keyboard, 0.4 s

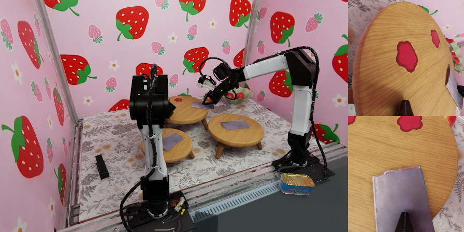R 159 475 942, -61 74 28, 43 2 90, 0. L -30 480 849, 24 54 81, 65 -71 28, 0. Camera 612, 0 51 86, 100 1 0

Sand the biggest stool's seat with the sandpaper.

R> a41 r9 s12 q3 j3 L> d1
